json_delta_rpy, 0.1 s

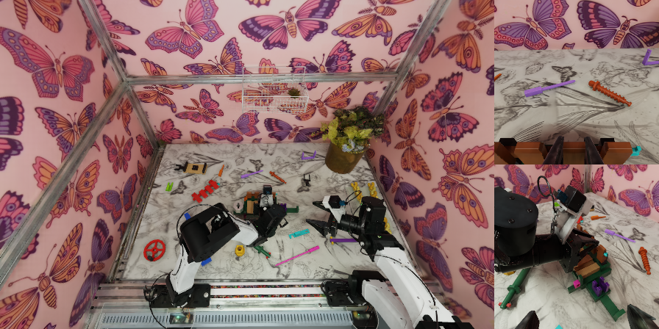R 227 -166 180, 48 83 -28, 87 -50 1, 70. L 357 -7 92, 97 -3 -25, -3 -100 -2, 20. Camera -120 61 885, 63 1 -78, -1 -100 -2

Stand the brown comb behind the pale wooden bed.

{"left": {"position": {"x": -0.3, "y": 0.2, "z": -1.6}, "grip": 0.00}}
